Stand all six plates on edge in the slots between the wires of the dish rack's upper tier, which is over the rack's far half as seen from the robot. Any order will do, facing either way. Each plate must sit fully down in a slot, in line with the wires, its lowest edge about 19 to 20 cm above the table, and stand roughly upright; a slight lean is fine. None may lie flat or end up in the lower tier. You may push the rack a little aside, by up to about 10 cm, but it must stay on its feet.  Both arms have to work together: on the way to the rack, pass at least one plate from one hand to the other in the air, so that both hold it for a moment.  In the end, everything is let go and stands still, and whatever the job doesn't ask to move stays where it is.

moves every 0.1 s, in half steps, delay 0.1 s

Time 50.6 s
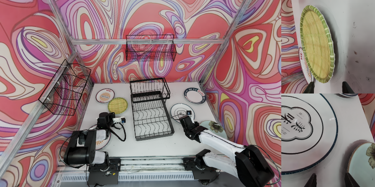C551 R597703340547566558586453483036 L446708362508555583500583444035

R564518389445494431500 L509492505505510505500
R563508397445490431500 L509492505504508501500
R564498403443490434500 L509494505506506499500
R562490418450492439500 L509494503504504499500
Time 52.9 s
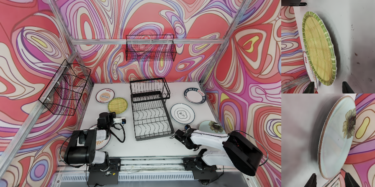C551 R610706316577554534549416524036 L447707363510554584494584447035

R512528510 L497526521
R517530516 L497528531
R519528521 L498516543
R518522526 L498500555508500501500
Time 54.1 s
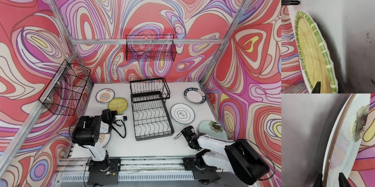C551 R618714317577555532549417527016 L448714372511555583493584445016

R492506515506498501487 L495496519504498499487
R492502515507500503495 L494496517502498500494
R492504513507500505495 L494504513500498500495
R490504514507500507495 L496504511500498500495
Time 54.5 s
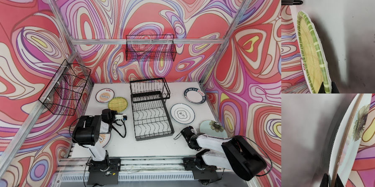C551 R619714317578553532546416527006 L448713373511553584493585447005

R490504514507500507495 L497504507
R492504513507500507495
R492504511505500507495 L498504498
R492504511505500505495
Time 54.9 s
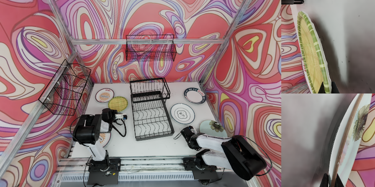C551 R618715318578553533547416526006 L448713374511553584493585448005

R493504509503500506495
R493502507
R493502507503500506495
R493502507503500506495
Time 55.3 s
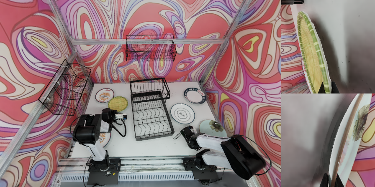C551 R618715318578553533547415526006 L448713374511553584493585448005

R493502507
R493502505
R495502505
R495502505
R494502503
R496504501
R498504498
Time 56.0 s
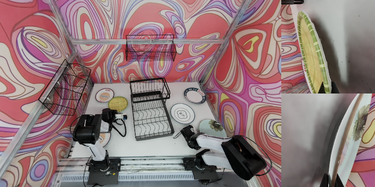C551 R618714319577554534548416524006 L448713374511553584493585448005

R499504496
R499504496
R500504498
R500502498
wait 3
R500498498 L502496498
R500492498500500498495 L501492496502500500495
R496480501501500494495 L503480493506500499495
R492468503503500491495 L504468489508500499495
R491452505504502487495 L508448485512500498495
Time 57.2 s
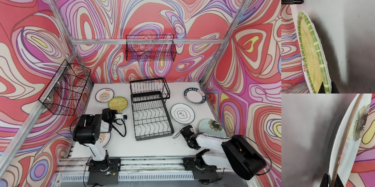C551 R616714320576555535549416525006 L448713374511553584493585447005

R496436503505504481495 L509432480516500498495
R492414515509502478495 L511400480525496490495
R492392527513498476495 L511374480532492483495
R484368545517494475495 L511352476538486472495
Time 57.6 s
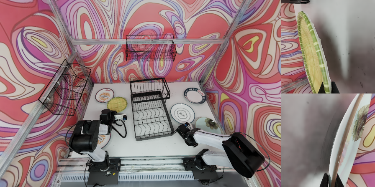C551 R609710323572559536555420522006 L448707370510552585498586448005

R476352556519490477495 L510344470539484464495
R465336562520484483495 L512346462538484456495
R459330565520482487495 L516350455537488452495
R455322565521478491495 L524354444535494452495
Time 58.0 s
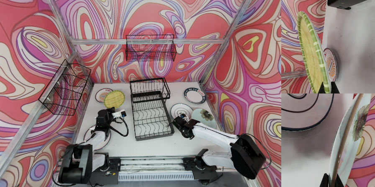C551 R598694334565562544561423518006 L449685365509534594518592465005

R453320566519474493495 L531358437534500454495
R447320565519472495495 L541366425531508463495
R443320563522470497495 L549368420530516469495
R439324562522468497495 L560370416528526482495
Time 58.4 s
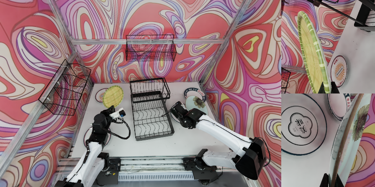C551 R583670345548566558570431520006 L454666355514518597538590478005

R437328562524468498495 L568368413529532492495
R432330561526468500495 L579376409527542504495
R429328563529468504495 L585390404524550515495
R424328562534468509495 L591410405520556527495
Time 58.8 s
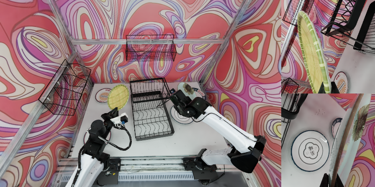C551 R566648355527566570574439529006 L466651341533509594540589478005

R422328562536468513495 L599428408518562538495
R422332558539470518495 L606444411517568546495
R418332559540472524495 L607454417516570550495
R417340555541474530495 L607470429514568553495
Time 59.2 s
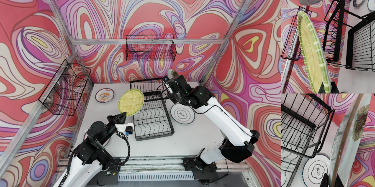C551 R549629363503563578574447540005 L482644328560517578515594468005

R417344551542476536495 L608480437514568551495
R420356544539478543495 L601486448513562545495
R421360540538480549495 L596484455512558541495
R426372535531484556495 L584478465515548530495
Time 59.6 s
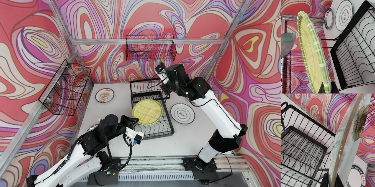C551 R533617369480558579575457550005 L499648320574541554476590464005

R432380530526486563495 L572472471515542520495
R441396523514492569495 L544466481515530506495
R450406520507494572495 L522452487518520495495
R460420514499498571495 L513442490518514487495
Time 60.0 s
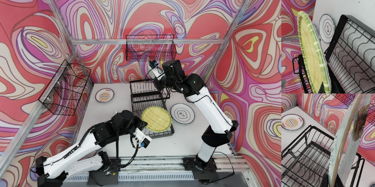C551 R519614370458556572576478561005 L508653317572557539454582466005

R470430513494502570495 L511440492518512485495
R480444513493508564495 L511442494518512483495
R488458512494510555495 L511442494518512483495
R498438512509512545495 L511446494516510483495
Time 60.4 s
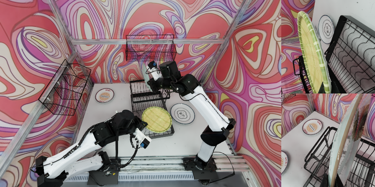C551 R511622368445560558577509563005 L509652316573557539453582468005

R503404518526512539495 L510452499514506486495
R506384515532508536495 L508468501508504489495
R506384513535506529495 L506486501505502493495
R508388511534506527495
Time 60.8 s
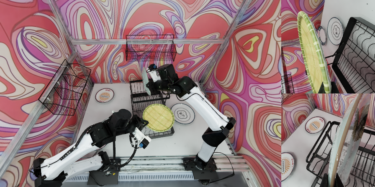C551 R510626369444560556579519559005 L510646316578549539457587475005

R510392511534506525495 L500504502
R510392511534504525495 L498508500
R510394511534504523495 L498510500
R510396511534504521495 L498510500
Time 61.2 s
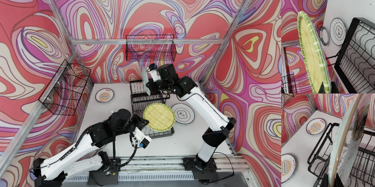C551 R510625369442559557578520559005 L510645316579548539459588477005

R510408515531506520495 L498510500
R505428519528506514495 L498510500
R499450522522506511495 L498510500
R495474523515504506495 L498510500
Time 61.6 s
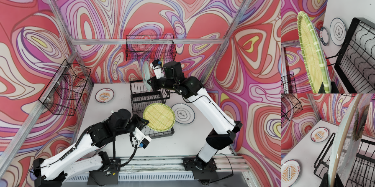C551 R512615368438549561577521561005 L510645316579548539459588477005

R497488521510504500495 L498510500
R496496513506502499495 L498506500
R495502509
R495504507
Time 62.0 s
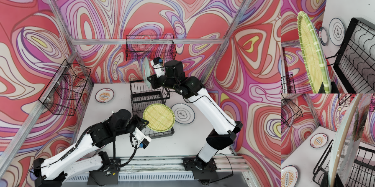C551 R512612369438544565577519561005 L510646316578548539458588476005

R495506507
R495506505
R495506505
R496502501
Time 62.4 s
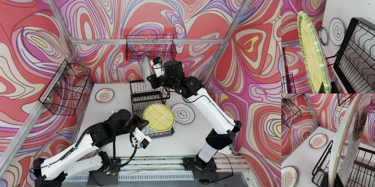C551 R511612370439544565578518560005 L510646316578548539458588476005

hold
hold
hold
hold
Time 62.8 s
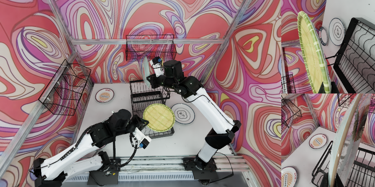C551 R511612370438544565577518560005 L510646316578548539458588476005

R502504498
R502504498
R499504496498500500495
R497504494496500503495
R495508495494500503495
R493510493493498505495
R491520493493498505495
R491528491493498505495
R491544493493498505495
